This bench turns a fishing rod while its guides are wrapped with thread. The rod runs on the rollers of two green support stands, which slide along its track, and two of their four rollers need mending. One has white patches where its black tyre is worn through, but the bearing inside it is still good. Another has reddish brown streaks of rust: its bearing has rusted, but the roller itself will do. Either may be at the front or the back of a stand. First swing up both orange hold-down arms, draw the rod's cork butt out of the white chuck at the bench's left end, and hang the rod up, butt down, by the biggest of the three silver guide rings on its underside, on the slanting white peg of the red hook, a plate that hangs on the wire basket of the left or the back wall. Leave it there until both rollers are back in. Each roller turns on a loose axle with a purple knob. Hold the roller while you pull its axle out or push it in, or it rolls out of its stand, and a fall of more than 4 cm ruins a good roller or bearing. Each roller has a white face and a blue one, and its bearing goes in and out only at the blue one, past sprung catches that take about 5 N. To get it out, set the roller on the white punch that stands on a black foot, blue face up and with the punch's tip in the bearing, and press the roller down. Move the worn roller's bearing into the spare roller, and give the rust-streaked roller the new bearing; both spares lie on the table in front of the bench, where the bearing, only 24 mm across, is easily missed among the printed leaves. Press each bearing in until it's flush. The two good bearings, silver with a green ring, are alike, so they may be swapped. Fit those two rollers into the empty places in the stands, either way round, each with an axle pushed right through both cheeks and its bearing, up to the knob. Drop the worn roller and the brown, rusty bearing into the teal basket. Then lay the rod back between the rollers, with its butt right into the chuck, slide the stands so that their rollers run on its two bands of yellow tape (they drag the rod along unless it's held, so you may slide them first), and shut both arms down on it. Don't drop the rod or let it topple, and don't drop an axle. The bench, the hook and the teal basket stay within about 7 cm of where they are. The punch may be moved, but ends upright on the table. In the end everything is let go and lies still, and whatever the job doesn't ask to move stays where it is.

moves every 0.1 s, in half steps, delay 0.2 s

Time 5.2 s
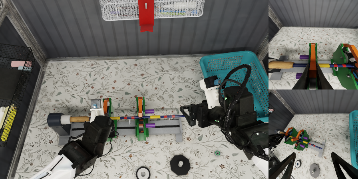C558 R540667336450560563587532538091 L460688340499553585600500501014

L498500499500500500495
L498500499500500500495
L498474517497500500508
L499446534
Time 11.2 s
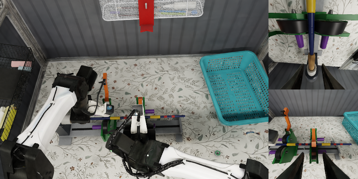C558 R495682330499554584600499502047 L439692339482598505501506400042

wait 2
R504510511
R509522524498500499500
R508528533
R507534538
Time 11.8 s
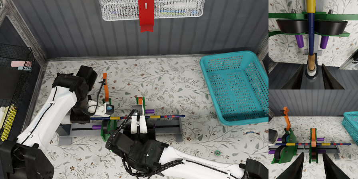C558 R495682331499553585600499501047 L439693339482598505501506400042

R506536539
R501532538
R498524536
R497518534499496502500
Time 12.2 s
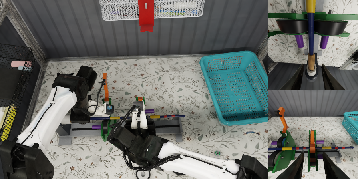C558 R495685337501553585600498500047 L439693339482598505501506400042

R496514523500496503495
R495508514500496503495
R498506509500496503495
R499508507499496502495
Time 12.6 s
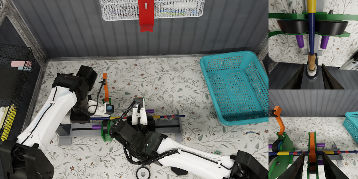C558 R495686339501553585600498500043 L439692339482598506501506400042

R500508506499496502495
R502510504497496500495
R503510503497498500495
R503506503497498500495
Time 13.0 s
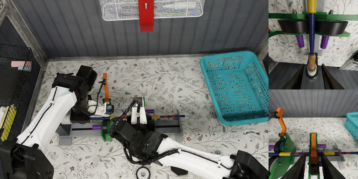C558 R495686340500553585600499501037 L439692339482598506501506400042

R502502501499498502495
R500502500500500500495
R501498498500500500495
R500496500
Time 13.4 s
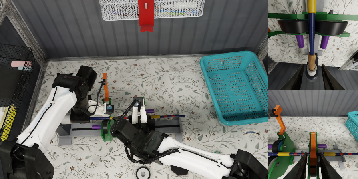C558 R495688340499554584600499502030 L439692339482598506501506400042

R500496500
R500496500
R500496500
R500496500
R500496500502500501495
R500496500500500500495
R500496500500500500495
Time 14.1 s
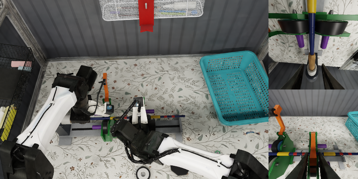C558 R495688340499554584600499502025 L439692339482598506501506400042

R500496500500500500495
R500496500502500501495
R500496500502500501495
R500496500500500500495
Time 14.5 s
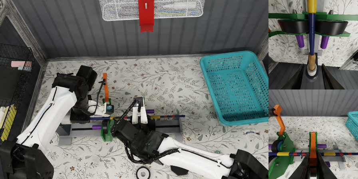C558 R495688340499554584600499502017 L439692339482598506501506400042

R500496500500500500495
R501496498500500500495
R501496498500500500495
R501496498500500500495
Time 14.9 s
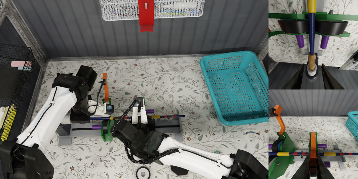C558 R495688340499554584600499502014 L439692339482598506501506400042

R501472517500502500508
R499446534497502500500
R498426560
R498418578497502500500
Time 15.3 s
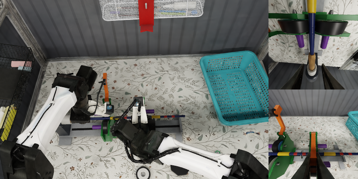C558 R495686341498556583600499503014 L439692339482598506501506400042

R498440591
R498454597494500498500
R496474605
R496490611496498499500
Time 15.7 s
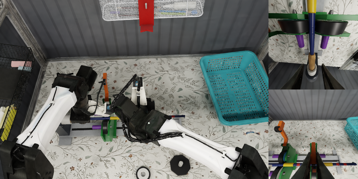C558 R495673356499559581600500501014 L439692339482598506501506400042

R496512611496498499500
R496530611496498499500
R496552605494498498500
R495568600493498499500
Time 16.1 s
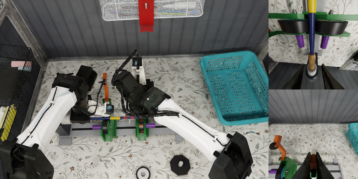C558 R495672370499560580600500501014 L439692339482598506501506400042

R496576581493498499500
R496580565493498499500
R496564541494498498500
R497552524494498498500
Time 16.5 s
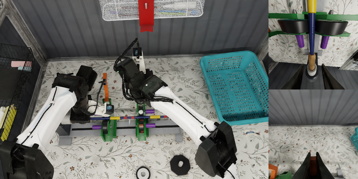C558 R495679382499562578600500502014 L439692339482598506501506400042

R498542514
R498540511
R498540511494500498523
R498540511494500498523
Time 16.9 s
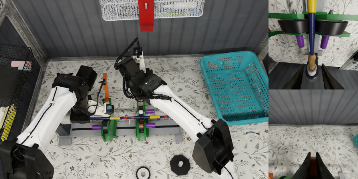C558 R495681384498563578600500502014 L439692339482598506501506400042

R498540511496500499513
R495536509
R493528508
R493518505
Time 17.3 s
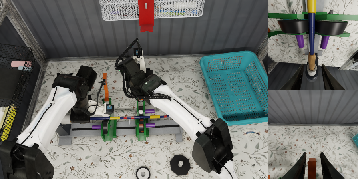C558 R495683385499564577600499501036 L439692339482598506501506400042

R492472488502498501500
R490428472
R500394452502496501500
R513374437500496500500
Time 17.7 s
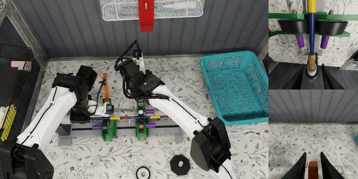C558 R495685385499565576600499502036 L439692339482598506501506400042

R564400426488492489500
R615410426480490483500
R655418429476484482500
R681432438475480483500
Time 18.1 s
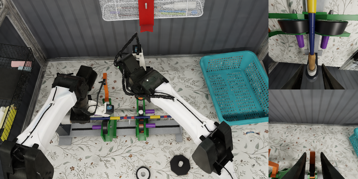C558 R502671377498568573600496506036 L439692339482598506501506400042

R681454432473474485500
R665470421472466486500
R644484402474458490500
R632488392476452495500
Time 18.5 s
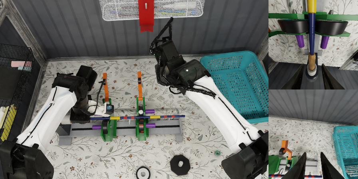C558 R530664371500576565599491512036 L439692339482598506501506400042

R622496375480448499500
R610498368485446502500
R591510351489442509500
R573516343494438513500
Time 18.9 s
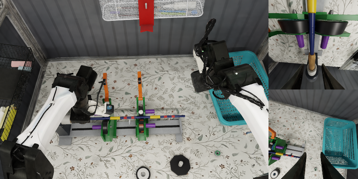C558 R556664356492583555596491528036 L439692339482598506501506400042

R547528337503436518500
R524534335513432522500
R495530363518438521500
R476516394521446521500
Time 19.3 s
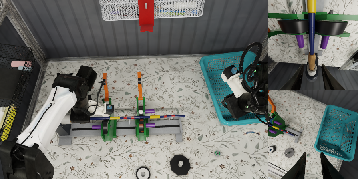C558 R573669333475583550588498547036 L439692339482598506501506400043

R465502440518458516500
R462498464509470514500
R469496478505480510500
R475498480501488508500
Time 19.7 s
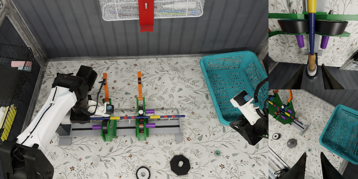C558 R573671323461576551578497563036 L439692339482598506501506400043

R479500479499492507500
R480500480498494509500
R485500481498496506500
R488498487
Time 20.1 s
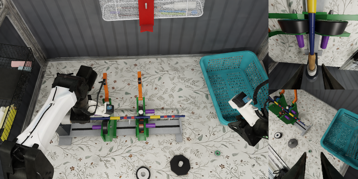C558 R571671322458575550575498566036 L439692339482598506501506400043

R494500492
R498500496
hold
hold
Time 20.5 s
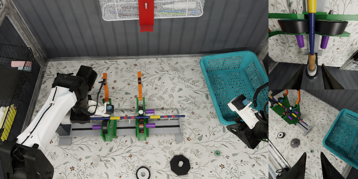C558 R570671320456575550575500566036 L439692339482598506501506400043

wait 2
L504514501497502503500
L507530504493504508500
L500540503493502508500
L495548506495500506500
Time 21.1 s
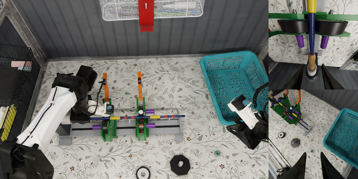C558 R570671320456575550575500566036 L439693339482598506501506400042

L490554505496500505500
L491552511
L497536513
L500520518
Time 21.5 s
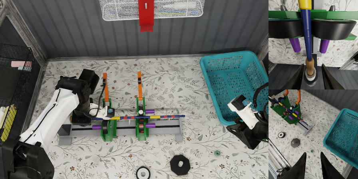C558 R570671320456575550575500566036 L438698338480598504500504400043

L500514516
L499514513
L498512511
L498510511
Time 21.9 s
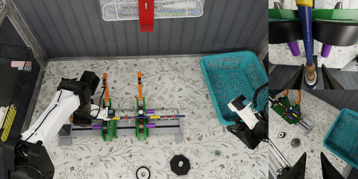C558 R570671320456575550575500566036 L438699339480598505500505400043

L498510511499500502460
L498510511499500502460
L497510503496500502479
L498508499497500500479
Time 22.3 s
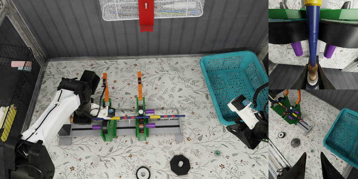C558 R570671320456575549575500566036 L438700341480598506500506400021

L498508499497500500479
L498508499
L498508499
L498508499
L498508499
L507500501500500494490
L514494505501500490490
L526496504499500492490
L538500502499502492490
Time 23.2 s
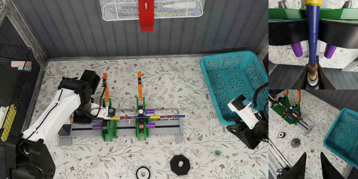C558 R570671320456575549575500566036 L438700341480598506500506400021

L544500501501502493490
L548500500502500491490
L545500500502500491490
L543500500502500491490
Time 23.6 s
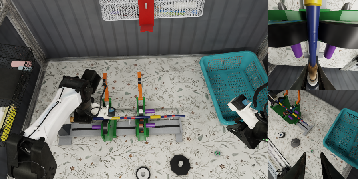C558 R570671320456575550575500566036 L439700341479598504500504400021

L540500500504502490490
L537500500504502490490
L537500500504502490490
L537500500504502490490
